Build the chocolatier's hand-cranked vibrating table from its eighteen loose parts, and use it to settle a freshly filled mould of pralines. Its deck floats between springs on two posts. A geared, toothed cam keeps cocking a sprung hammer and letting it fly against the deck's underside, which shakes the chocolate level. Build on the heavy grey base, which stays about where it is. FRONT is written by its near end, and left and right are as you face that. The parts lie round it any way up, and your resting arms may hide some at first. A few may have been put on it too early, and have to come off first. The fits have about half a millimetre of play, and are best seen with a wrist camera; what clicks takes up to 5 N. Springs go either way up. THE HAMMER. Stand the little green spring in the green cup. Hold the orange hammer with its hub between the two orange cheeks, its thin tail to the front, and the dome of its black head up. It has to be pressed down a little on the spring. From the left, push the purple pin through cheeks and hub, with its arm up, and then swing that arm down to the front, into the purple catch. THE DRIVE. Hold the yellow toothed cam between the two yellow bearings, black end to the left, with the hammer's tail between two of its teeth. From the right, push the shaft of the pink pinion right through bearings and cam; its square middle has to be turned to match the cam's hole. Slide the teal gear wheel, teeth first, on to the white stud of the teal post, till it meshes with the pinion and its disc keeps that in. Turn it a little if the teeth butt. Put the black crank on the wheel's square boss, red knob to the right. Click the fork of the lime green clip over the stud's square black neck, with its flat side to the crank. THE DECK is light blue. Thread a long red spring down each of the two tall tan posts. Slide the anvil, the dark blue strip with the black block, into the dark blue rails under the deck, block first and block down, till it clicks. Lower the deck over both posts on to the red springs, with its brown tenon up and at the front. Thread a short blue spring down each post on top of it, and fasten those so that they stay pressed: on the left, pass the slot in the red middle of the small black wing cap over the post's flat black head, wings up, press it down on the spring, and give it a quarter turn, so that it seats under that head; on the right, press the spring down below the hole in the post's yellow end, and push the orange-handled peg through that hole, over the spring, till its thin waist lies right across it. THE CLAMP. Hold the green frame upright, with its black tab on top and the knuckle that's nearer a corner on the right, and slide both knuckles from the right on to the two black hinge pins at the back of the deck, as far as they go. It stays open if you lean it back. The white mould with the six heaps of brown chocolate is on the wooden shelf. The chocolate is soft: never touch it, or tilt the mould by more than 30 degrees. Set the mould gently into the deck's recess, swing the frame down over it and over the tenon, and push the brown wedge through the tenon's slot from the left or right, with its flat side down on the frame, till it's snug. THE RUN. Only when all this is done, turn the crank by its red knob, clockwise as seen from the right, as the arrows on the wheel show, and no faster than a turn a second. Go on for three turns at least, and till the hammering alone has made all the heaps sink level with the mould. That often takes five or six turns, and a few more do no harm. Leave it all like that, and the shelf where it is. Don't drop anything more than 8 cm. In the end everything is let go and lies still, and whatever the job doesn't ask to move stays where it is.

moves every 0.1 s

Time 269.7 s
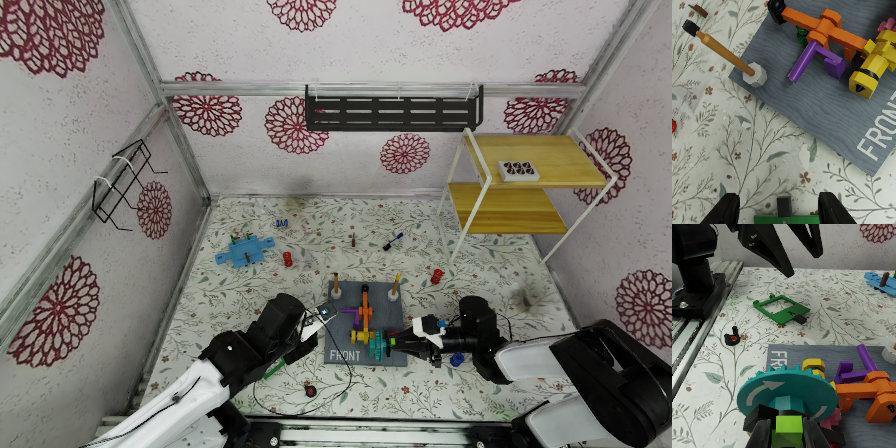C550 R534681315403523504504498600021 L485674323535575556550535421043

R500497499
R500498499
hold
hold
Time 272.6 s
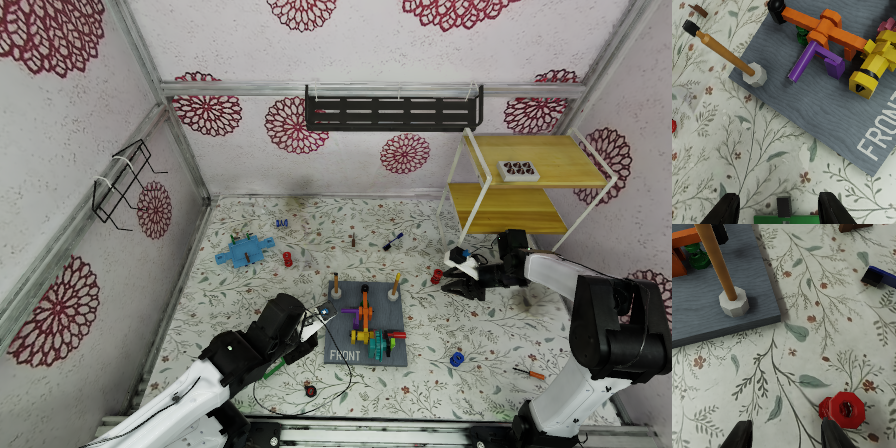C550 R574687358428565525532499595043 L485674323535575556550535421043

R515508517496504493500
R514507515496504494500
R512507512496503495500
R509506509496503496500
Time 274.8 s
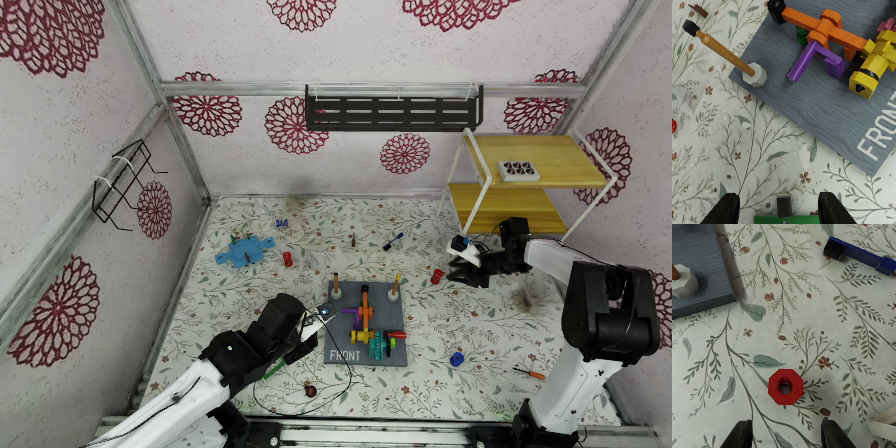C550 R580688367435571527537499593043 L485674323535575556550535421043

hold
hold
R496503504502502499500
R492507507503503499500
R488512507502503499500
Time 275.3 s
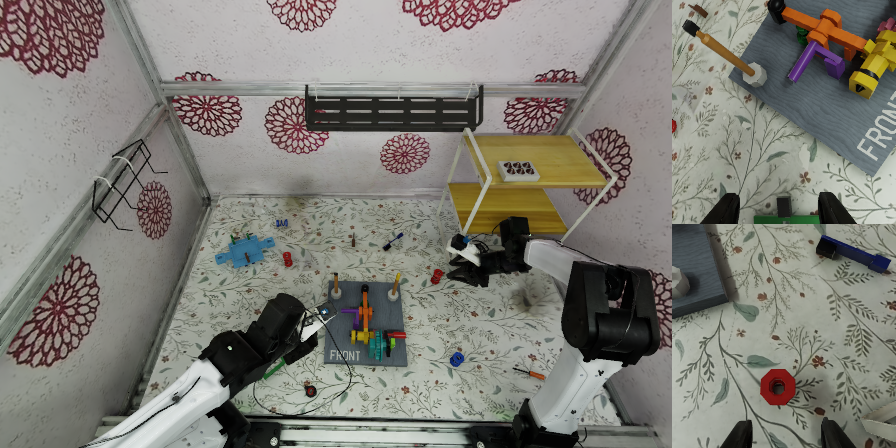C550 R581689368436571529540498592043 L485674323535575556550535421043

R486515504501503499500
R486514502
R488513501
R490512501
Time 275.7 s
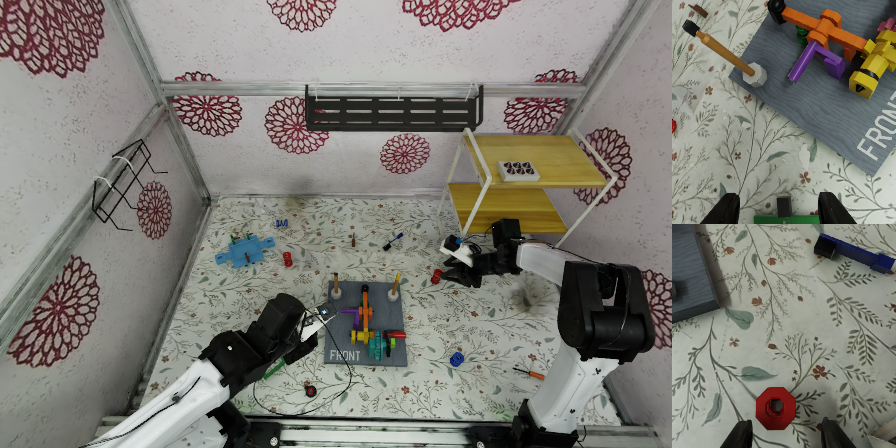C550 R578692370437571531542498591043 L485674323535575556550535421043

R490512500500500501500
R490512499
R489511497499500501500
R488511495498499501500
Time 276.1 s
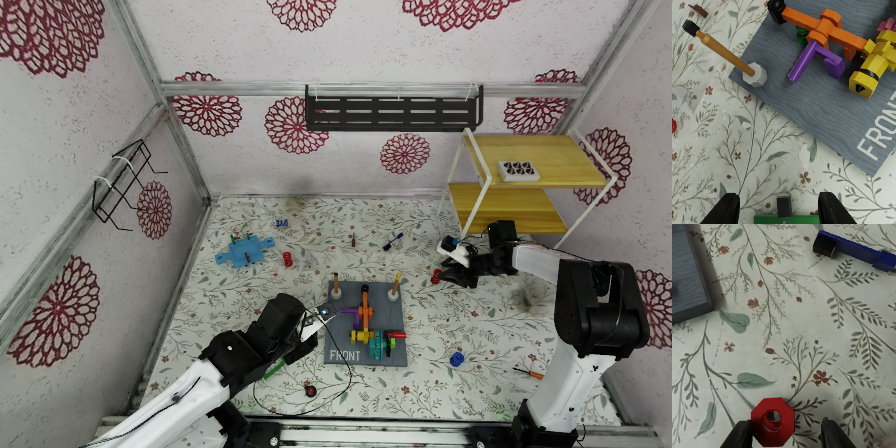C550 R576694371437571531543499590043 L485674323535575556550535421043

R490509495
R492508496
R494506496
R495504497
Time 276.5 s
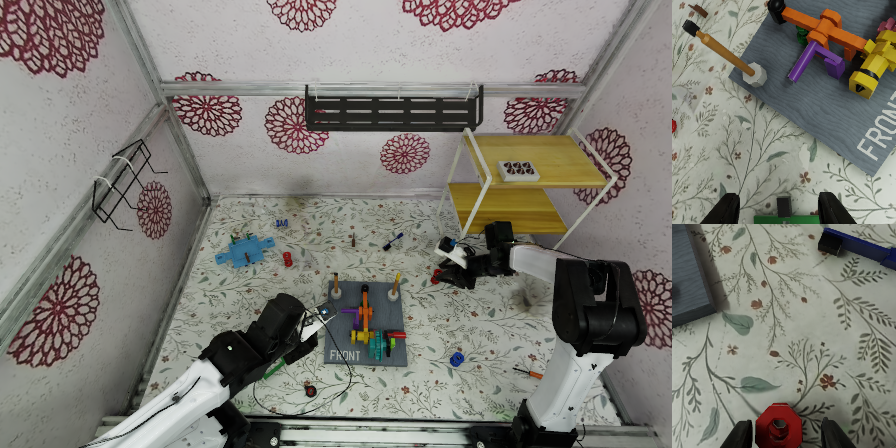C550 R575695370437571530543500590043 L485674323535575556550535421043

R494504497
R494504496
R495504496
R497503497
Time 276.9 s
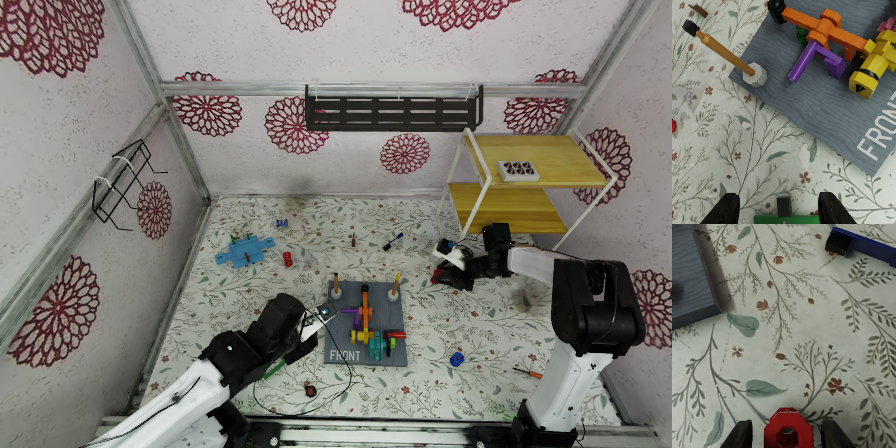C550 R574696369436571529542500591043 L485674323535575556550535421043

hold
hold
hold
hold
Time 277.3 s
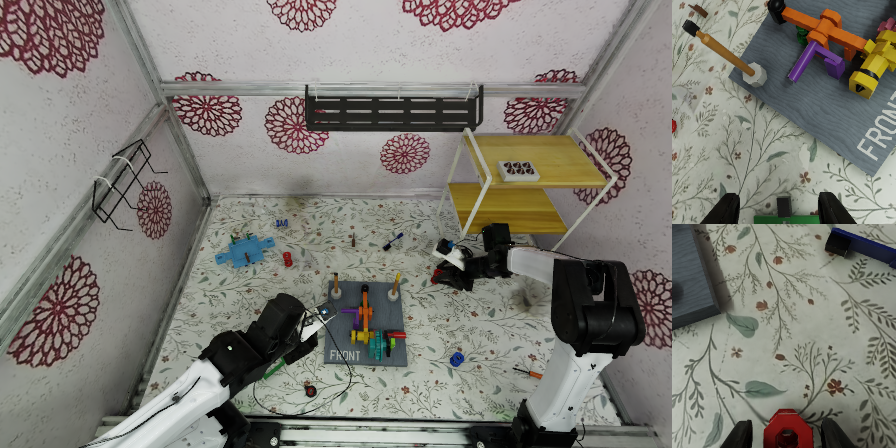C550 R574696370436571529542500591043 L485674323535575556550535421043

hold
R500499500500500500460
R500499500500500500460
R500499500500500500477
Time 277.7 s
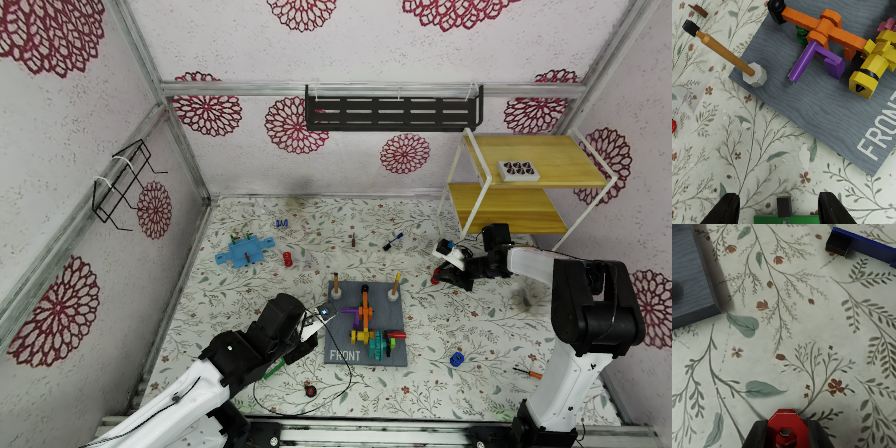C550 R574696370436571529542500591024 L485674323535575556550535421043

R500499500500500500477
R500499500500500500477
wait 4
R500494497499500500490
R500489494497500500490
R498477493497500499490
R496464493
R490447494
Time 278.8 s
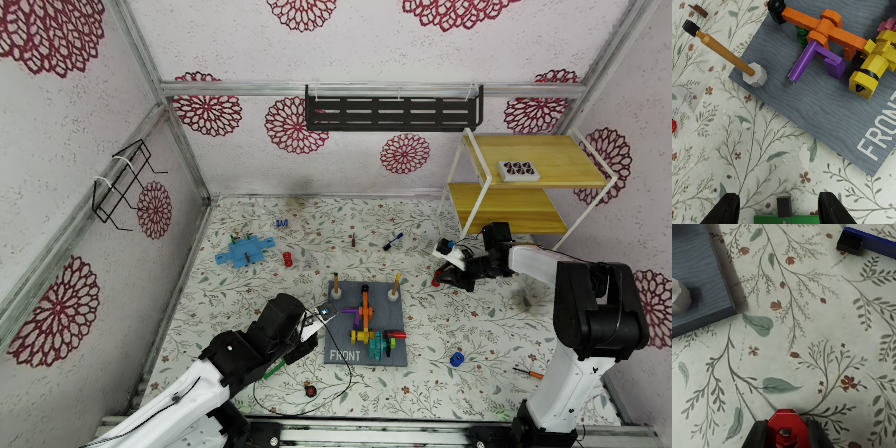C550 R573692367437573526542504591024 L485674323535575556550535421043

R486438494501501500490
R482433493
R479434491501502500490
R474439488501502499490
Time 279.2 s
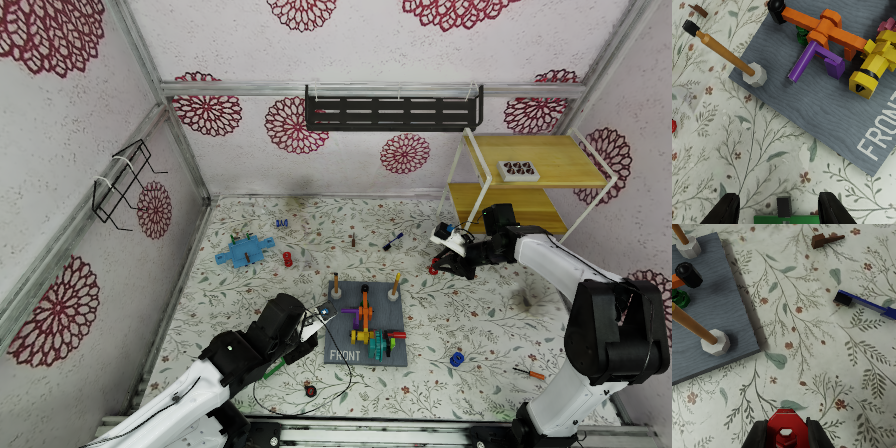C550 R566673365436572527541502591024 L485674323535575556550535421043

R470444487502502499490
R463451486502503500490
R459455486503504501490
R461465486503505501490
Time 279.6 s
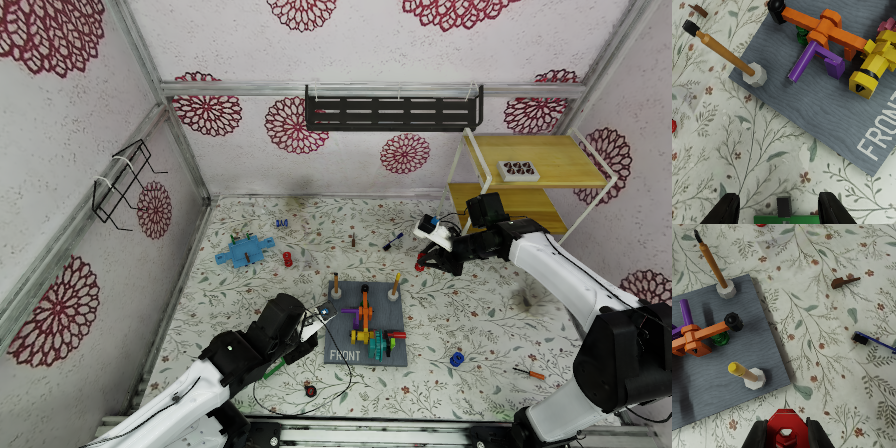C550 R554662360436572527540501592024 L485674323535575556550535421043

R468471491504505502490
R476476497505505502490
R486481503505505502490
R488487503504504502490
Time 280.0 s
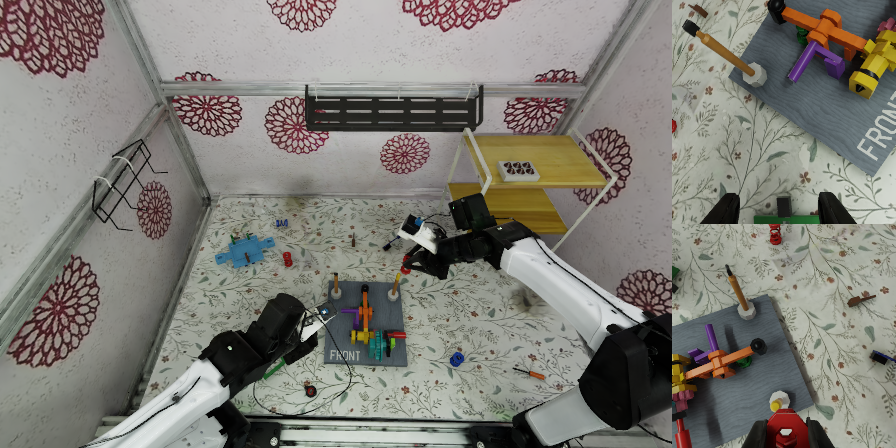C550 R543657355436572527541502591024 L485674323535575556550535421043

R490490503505503502490
R489492501505502502490
R492493501505502502490
R495494503505502502490
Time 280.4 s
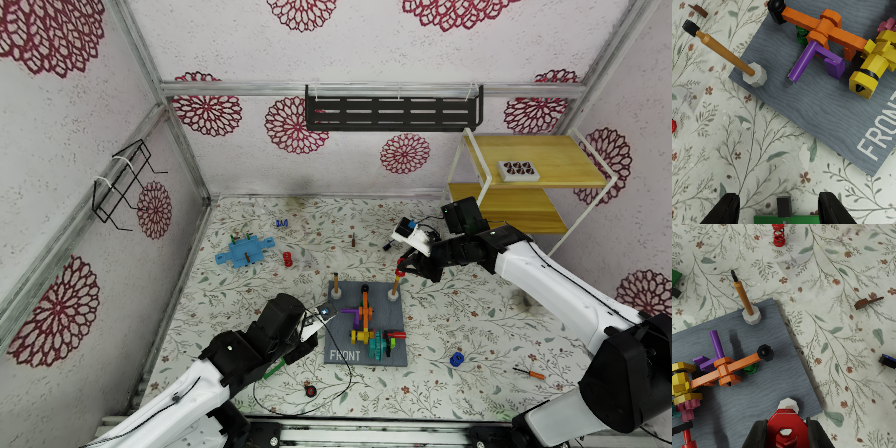C550 R540659354436572527542503591024 L485674323535575556550535421043

R498494504505501502490
R499496504505501502490
R499495504505500502490
R499495503505500502490
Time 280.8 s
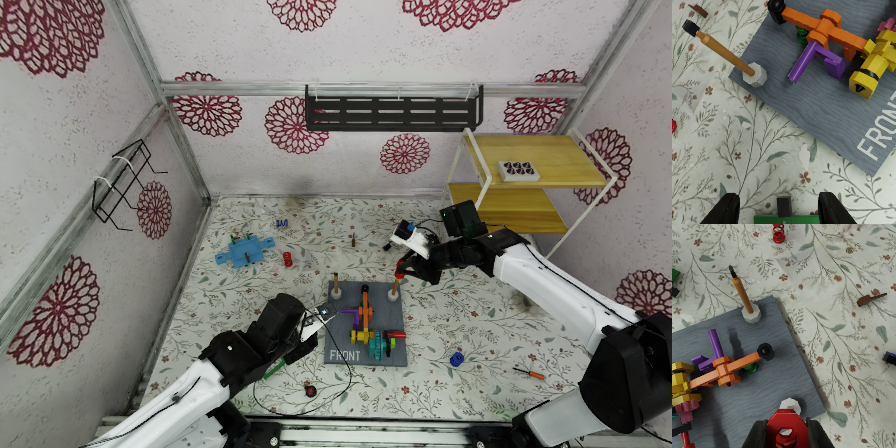C550 R540660354436572527543503590024 L485674323535575556550535421043

R499494502504500502490
R500494502504500502490
R500493501504500501490
R500492501503500501490
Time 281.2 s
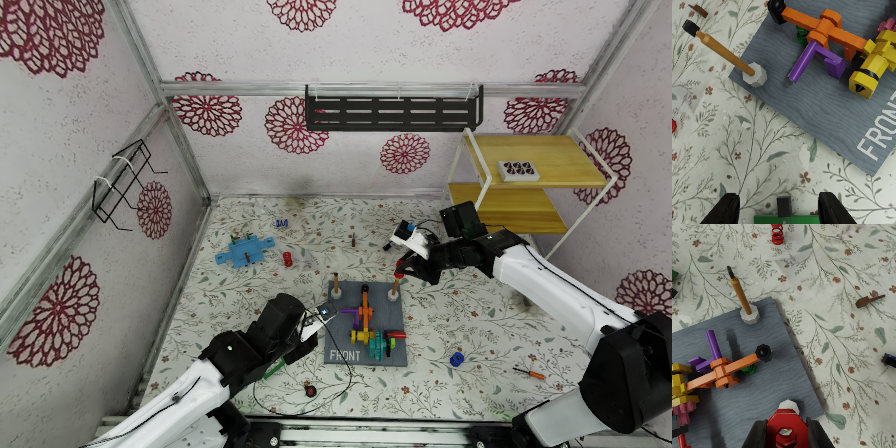C550 R540661354436572528543503590024 L485674323535575556550535421043

R500492501503500501490
R500492501503500501490
R500492501503500501490
R500493501503500501490
R500494501
R500496501
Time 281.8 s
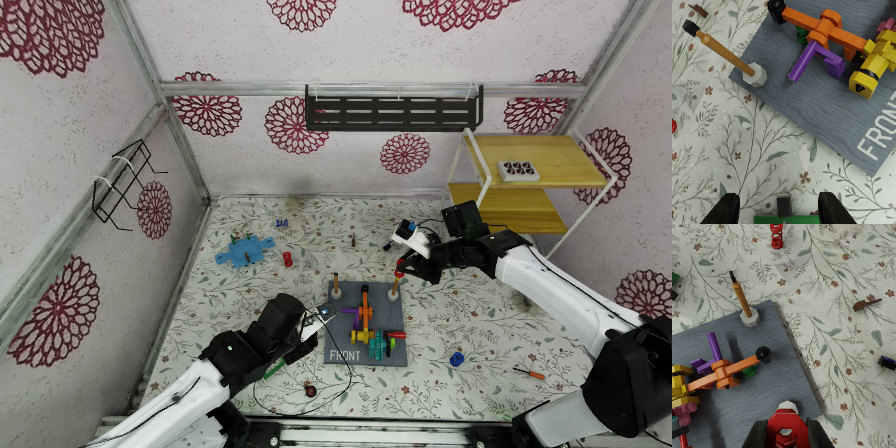C550 R540659354436571529543501590024 L485674323535575556550535421043

R500498502
hold
hold
hold
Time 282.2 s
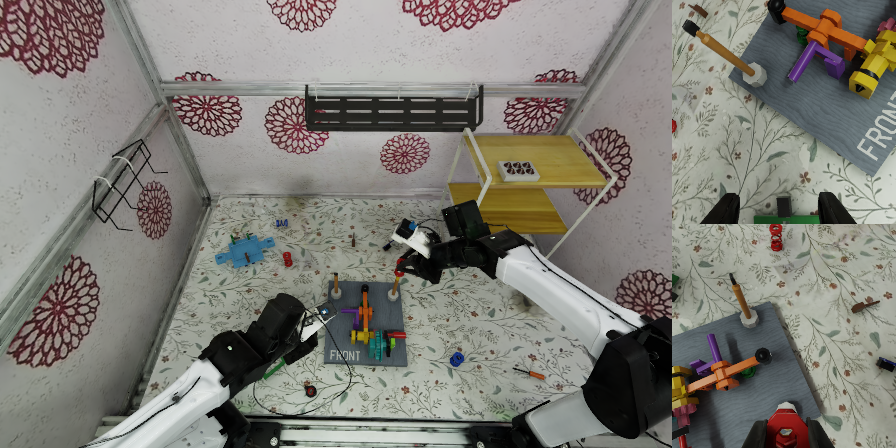C550 R540659354436570530543501590024 L485674323535575556550535421043

hold
hold
hold
hold
hold
R500502501
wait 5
R501502500
R501503500
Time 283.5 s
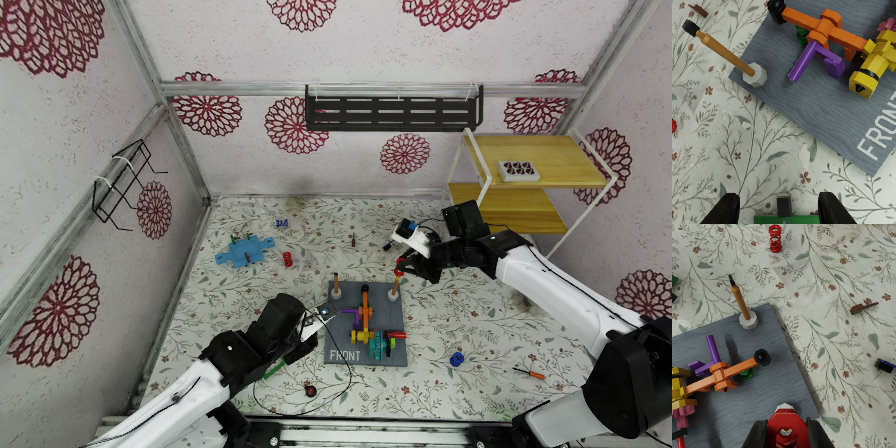C550 R540659355435570530543500590024 L485674323535575556550535421043

R501504500
R500504501
R500503501
R501504501
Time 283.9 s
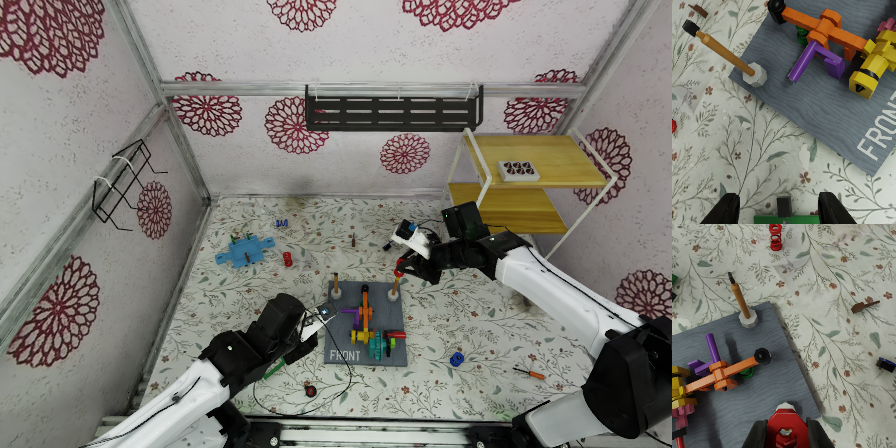C550 R540660354435570530543501590024 L485674323535575556550535421043

R501504501
R501505501499501499490
R500504501
R500504502
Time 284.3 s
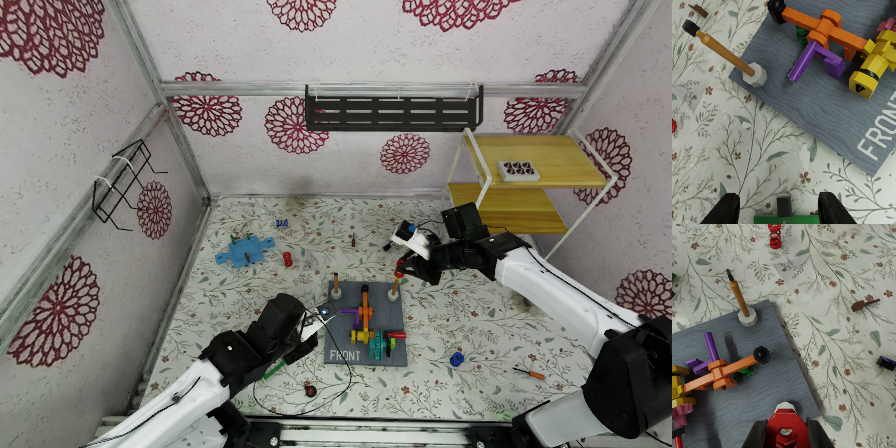C550 R540660354436571530543500590024 L485674323535575556550535421043

R501505502
R501506502
R501509501
R500511501
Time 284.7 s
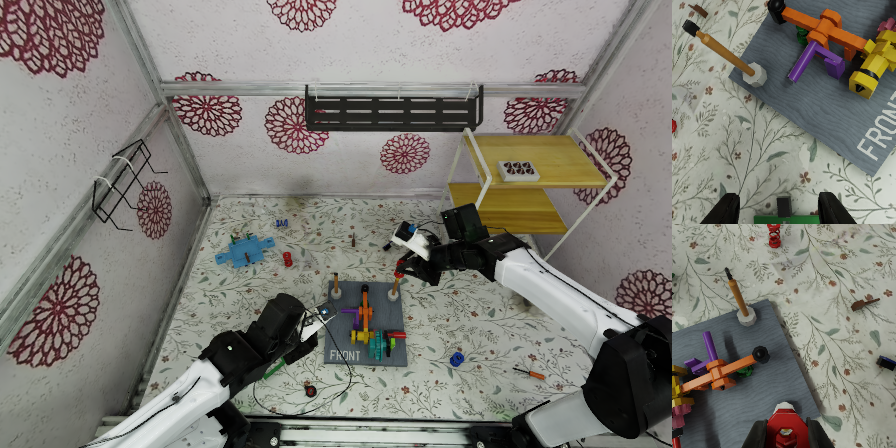C550 R540661354436570530543500590024 L485674323535575556550535421043

R500510501
R500511502
R500512501
R500513501
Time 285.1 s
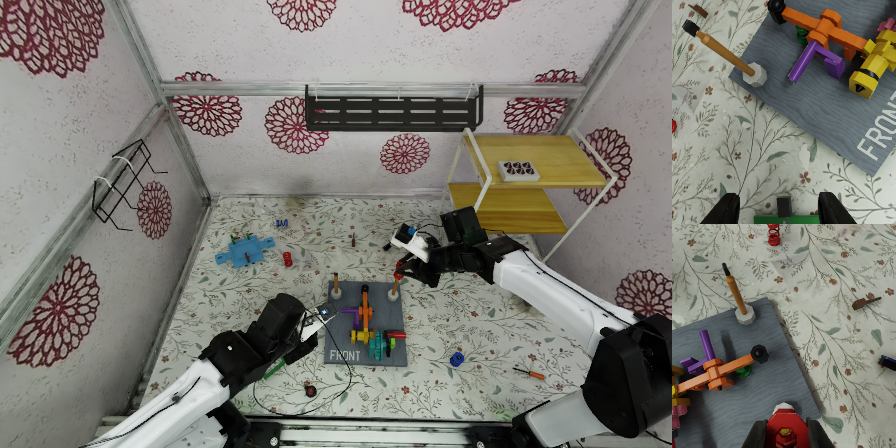C550 R540663355436570531543500590024 L485674323535575556550535421043

R500513501
R501513501
R501513501
R501513501
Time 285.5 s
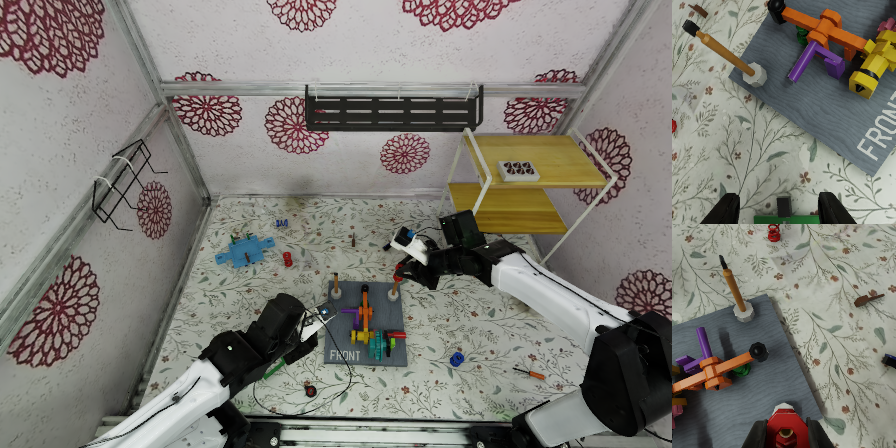C550 R540666355436570531543500590024 L485674323535575556550535421043

R500514501
R500513501
R501513501
R501513502
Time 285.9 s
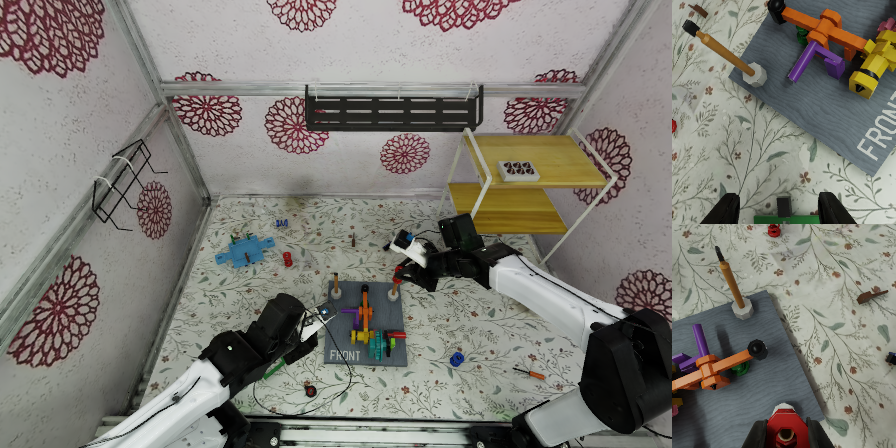C550 R540668355436570530543500590024 L485674323535575556550535421043

R501513502
R501513501
R501514501
R501512501
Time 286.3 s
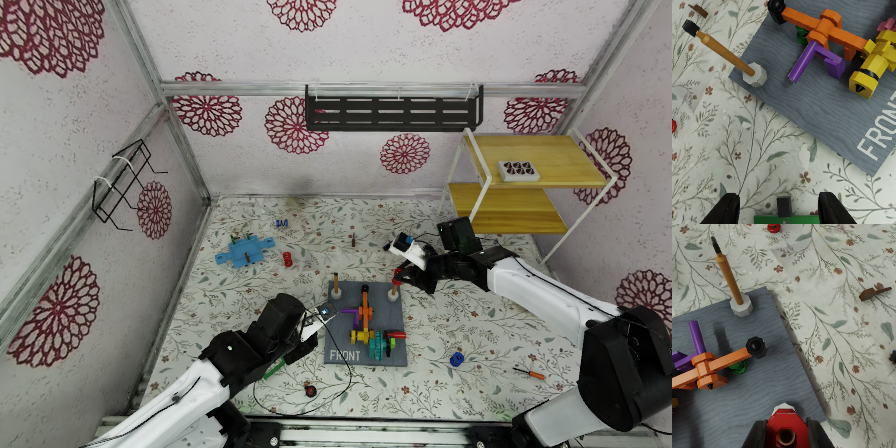C550 R540671355435570530543500590024 L485674323535575556550535421043

R501513501
R501514502
R501514501
R501514501
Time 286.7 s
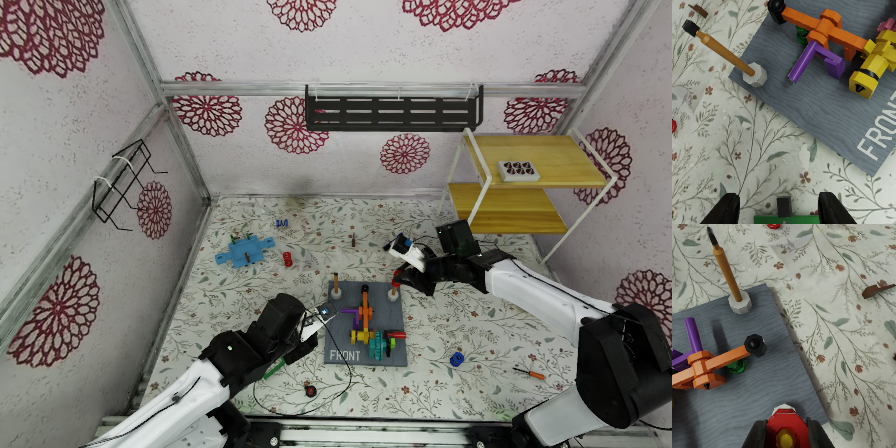C550 R540673355435570530542500591024 L485674323535575556550535421043

R501515501
R501515502
R502517502497501497490
R502519502496501495490
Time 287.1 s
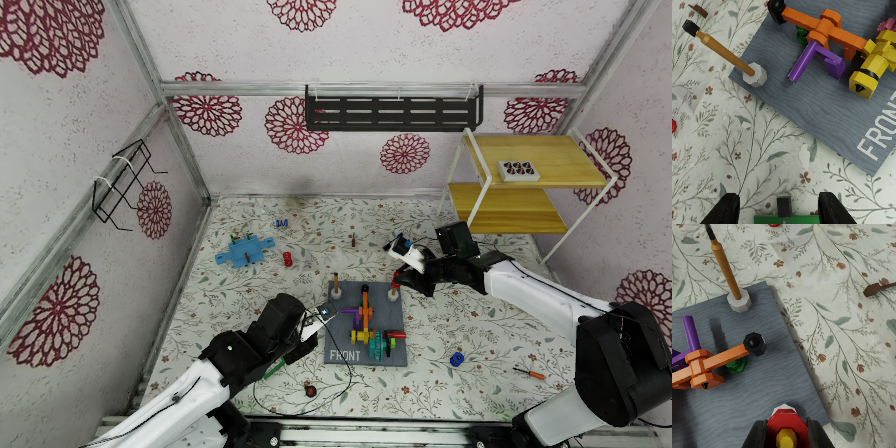C550 R540675355435570530543501591024 L485674323535575556550535421043

R502519501496501495490
R502515501498501496490
R502513501498501497490
R502515501498501497490
R502518501498501497490
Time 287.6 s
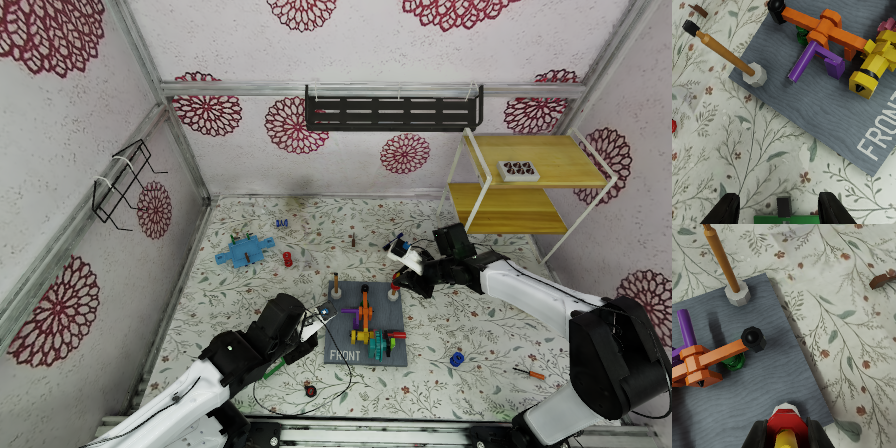C550 R540677355436571529542502591024 L485674323535575556550535421043

R502520501499501497490
R502520500499501497490
R502520500499501497490
R502519500499501497490
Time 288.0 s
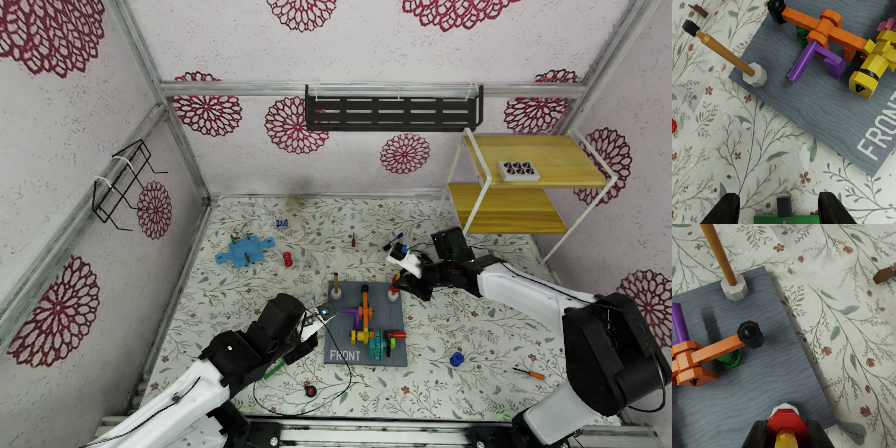C550 R540681355436572529542501591024 L485674323535575556550535421043

R503517500499501497490
R503517500498501497490
R503517500498501497490
R503517500498501497490
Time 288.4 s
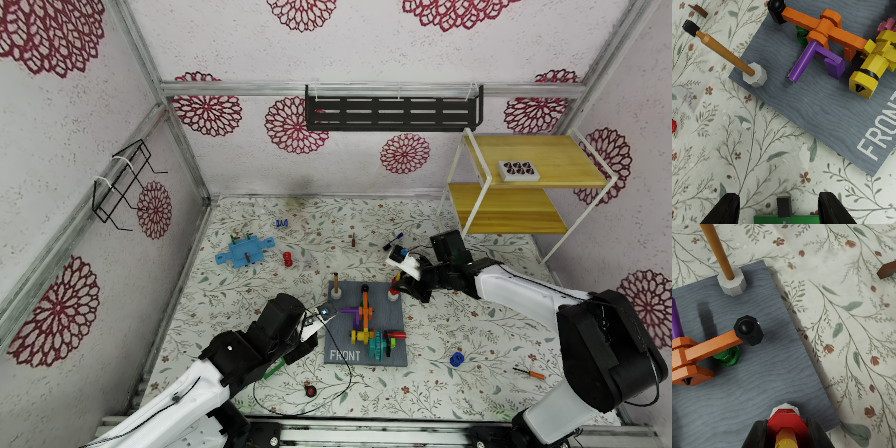C550 R540683355436572529542501591024 L485674323535575556550535421043

R503517500
R503518500
R503516500499501498490
R503513500499501498490
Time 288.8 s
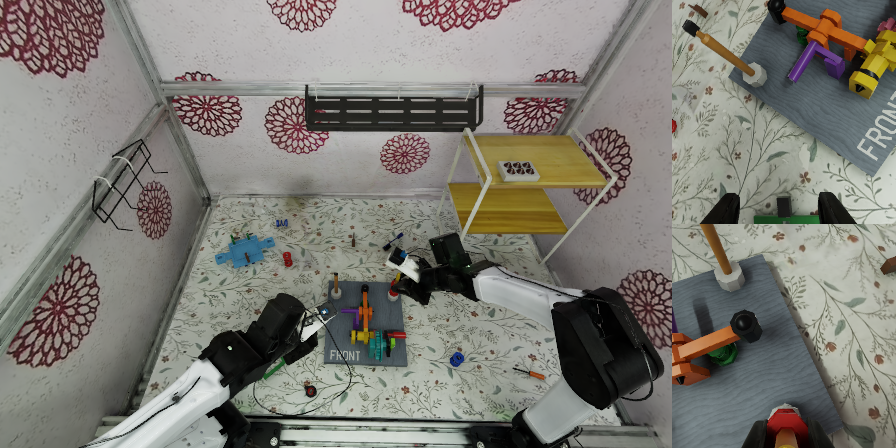C550 R540686355436572529542501591024 L485674323535575556550535421043

R503510500499501497490
R503508500498501497490
R503508500498501497490
R503508500498501497490
R503507500498501498490
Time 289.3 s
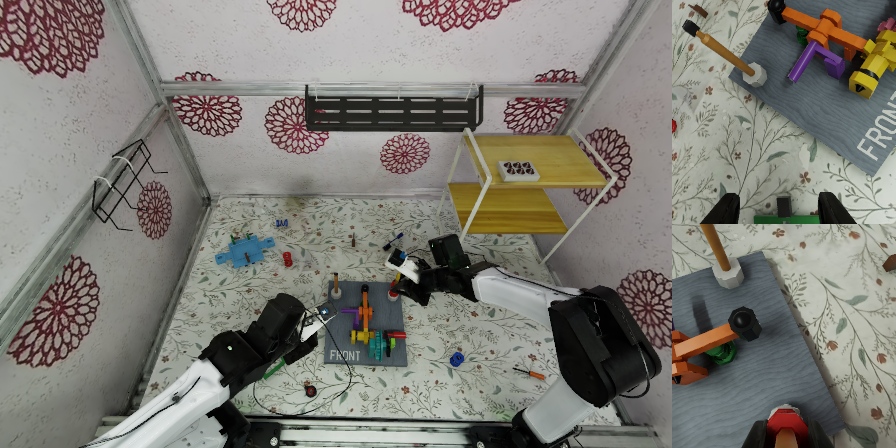C550 R540687355437572529542501591024 L485674323535575556550535421043

R502505500
R502505499
R502504499
R502504499
R502504499
R502503499
R502503499
R502503499
R502502500
R502502500
R502501500500501499514
R501500499500501499509
